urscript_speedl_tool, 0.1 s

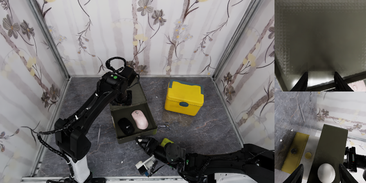R 21 719 279, -82 19 54, -26 -96 -5, 60. L -67 661 462, 1 96 29, 100 -2 2, 42. Camera 886, 1 78 63, 100 -1 0

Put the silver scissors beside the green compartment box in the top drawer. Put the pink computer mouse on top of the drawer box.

speedl(in_tool([0.005, -0.126, -0.101, 0.54, 0.09, -0.09]), a=5) # right
rq_move(93) # right
speedl(in_tool([-0.152, 0.128, -0.021, -0.08, 0.28, -0.87]), a=5) # left
rq_move(72) # left
